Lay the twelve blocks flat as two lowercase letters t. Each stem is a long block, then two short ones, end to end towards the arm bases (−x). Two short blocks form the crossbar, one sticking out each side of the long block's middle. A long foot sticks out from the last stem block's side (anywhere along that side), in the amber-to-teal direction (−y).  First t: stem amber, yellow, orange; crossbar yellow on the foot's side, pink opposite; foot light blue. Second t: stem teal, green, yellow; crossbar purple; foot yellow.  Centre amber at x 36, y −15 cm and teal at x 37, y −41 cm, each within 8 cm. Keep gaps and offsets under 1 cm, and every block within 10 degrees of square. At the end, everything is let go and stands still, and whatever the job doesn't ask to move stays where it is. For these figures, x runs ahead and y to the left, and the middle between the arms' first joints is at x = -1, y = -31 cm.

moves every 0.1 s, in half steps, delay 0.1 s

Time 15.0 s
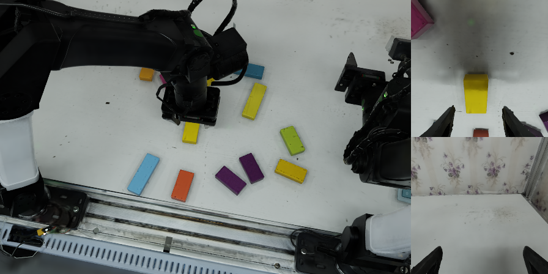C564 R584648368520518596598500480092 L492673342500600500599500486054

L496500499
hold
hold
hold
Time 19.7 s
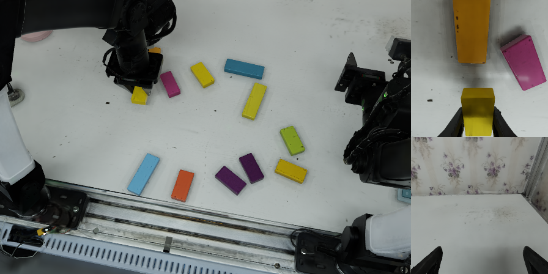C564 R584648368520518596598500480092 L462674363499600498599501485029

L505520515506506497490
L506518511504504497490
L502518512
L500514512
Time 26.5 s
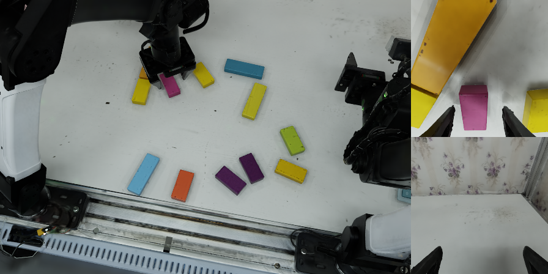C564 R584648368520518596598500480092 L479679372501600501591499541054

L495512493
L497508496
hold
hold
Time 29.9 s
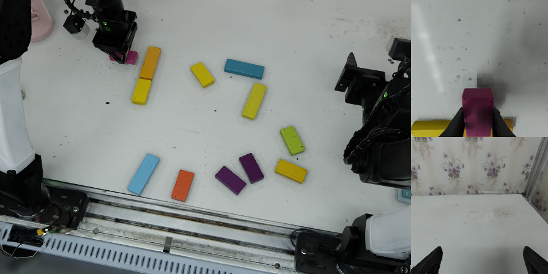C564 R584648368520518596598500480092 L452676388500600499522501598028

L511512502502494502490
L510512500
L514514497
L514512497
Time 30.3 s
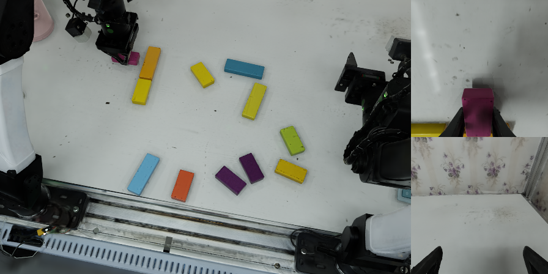C564 R584648368520518596598500480092 L453678388500600500519500598028

L509510496
L506504499
hold
hold
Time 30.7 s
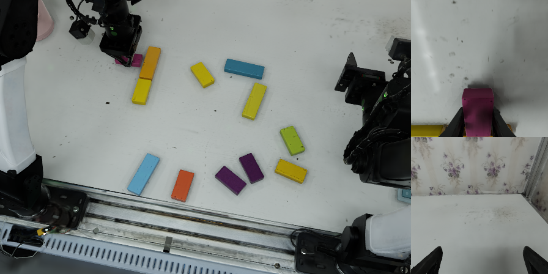C564 R584648368520518596598500480092 L454680388500600500519500598028

hold
L502502498498498502527
L502502498498500502527
L500490500500500502519
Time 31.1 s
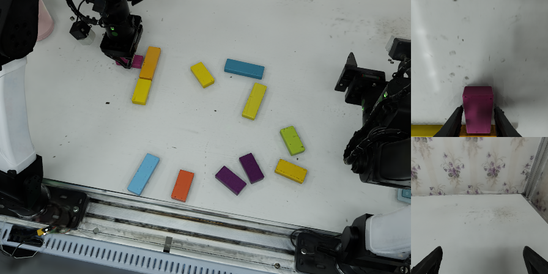C564 R584648368520518596598500480092 L454680388500600500518500598044

L498478502
L498456502500516502500
L499436504502532500500
L506436491504546499500
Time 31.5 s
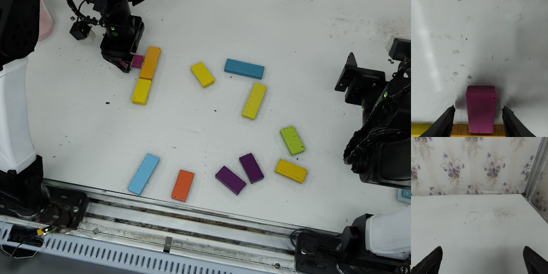C564 R584648368520518596598500480092 L454678388499600498522502598054

L511442471504554499500
L522450443504556499500
L526458424502554500500
L523468430502544500500
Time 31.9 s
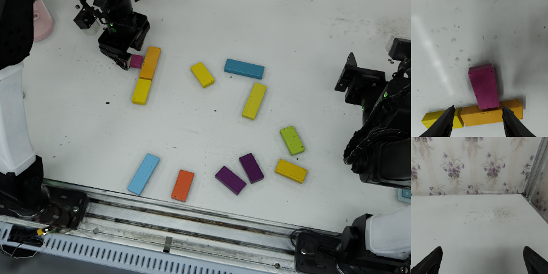C564 R584648368520518596598500480092 L457673383500600499542501591054

L524470434504542499500
L526472434504540499500
L525474438506536497500
L529472438506538497500
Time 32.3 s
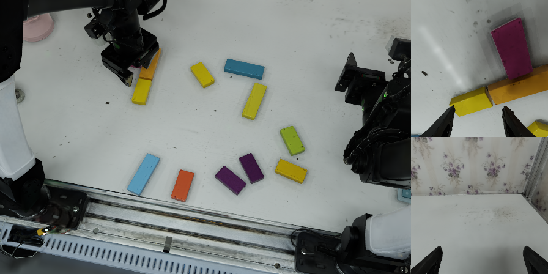C564 R584648368520518596598500480092 L462672370498600497560504580054

L530474435507540497500
L528478444507536495500
L529478439505538495500
L531480439505538495500
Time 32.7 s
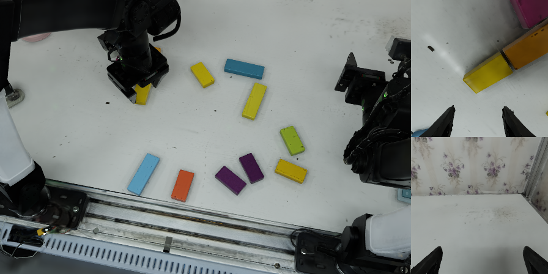C564 R584648368520518596598500480092 L467670357498600497576504565054

L528482444505534495500
L533482437505536495500
L532482435505538493500
L530482441505534493500
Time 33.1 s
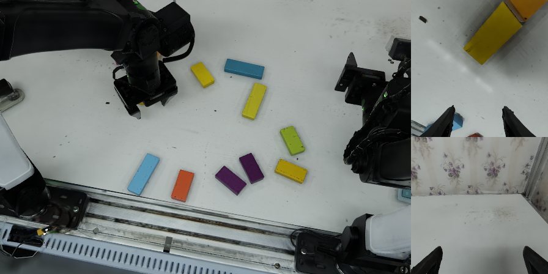C564 R584648368520518596598500480092 L471670347497600497585504552054

L531484437505536493500
L534484434505538493500
L529486439505534493500
L533486437503536493500
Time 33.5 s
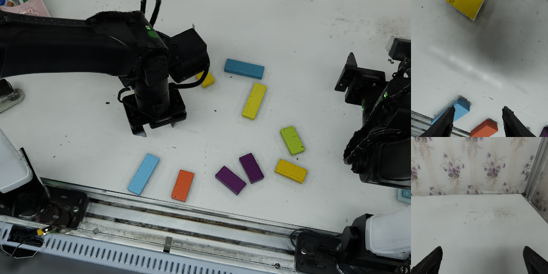C564 R584648368520518596598500480092 L476669335497600498594504534054

L532486435503536493500
L530488441503532493500
L531490437503534493500
L530490441503532493500
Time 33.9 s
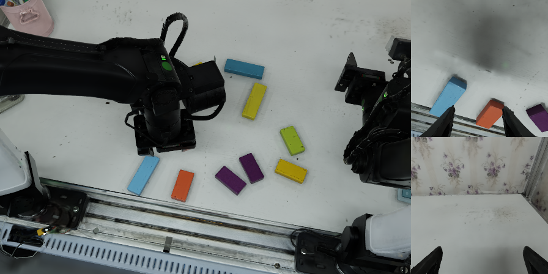C564 R584648368520518596598500480092 L481669324497600499599503516054

L528490446503530493500
L521490461503524493500
L519494472501524494500
L520496478501524494500
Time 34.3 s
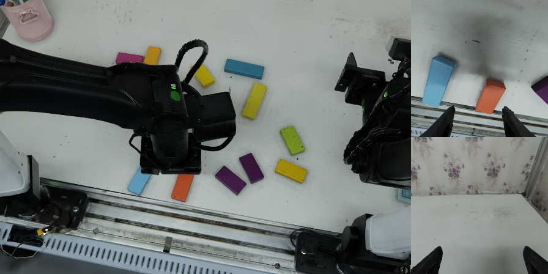C564 R584648368520518596598500480092 L484670315497600499600503501054

L520498478501526494500
L520498478501526494500
L516498487501520494500
L514502497501520494500
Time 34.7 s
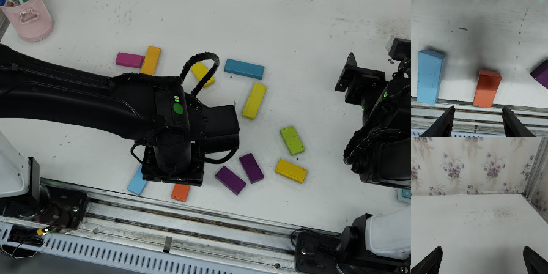C564 R584648368520518596598500480092 L485670311498600500600502491054

L513508502501522496500
L511514502501526496500
L509516502500528498500
L506514501500526498500
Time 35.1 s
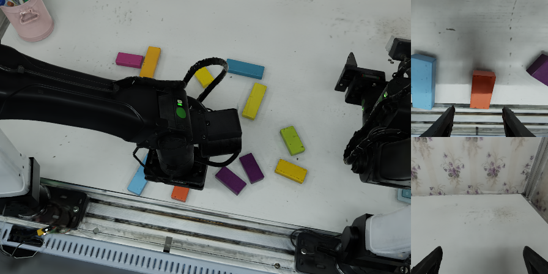C564 R584648368520518596598500480092 L487672311499600500598501482054

L506508501502518498500
L504502501501512496500
L502500502501508496500
L502500502502506498500
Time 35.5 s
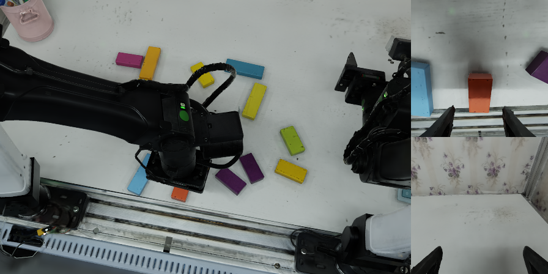C564 R584648368520518596598500480092 L487673311499600500597501475054

L502498502502506498500
L502496502
L502496502
hold
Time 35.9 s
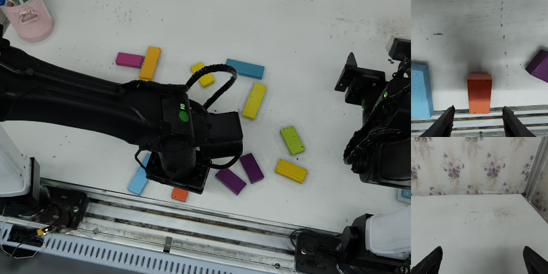C564 R584648368520518596598500480092 L487673311499600500596501473054

hold
hold
hold
L500508500
L500518500
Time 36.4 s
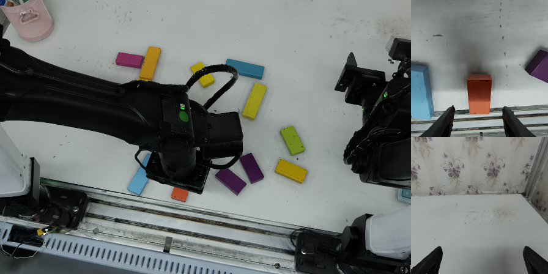C564 R584648368520518596598500480092 L487673311499600500596501472054

L500524500
L504522501
L506518501
L504520501
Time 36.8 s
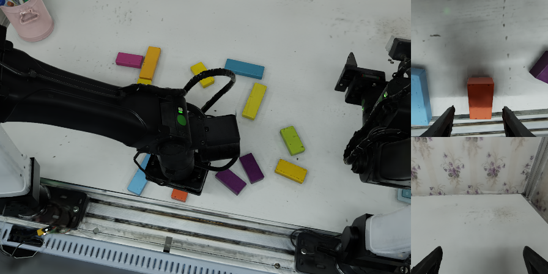C564 R584648368520518596598500480092 L487675311501600501596500472054

L500526500
L498530498
L498530498
L500522500
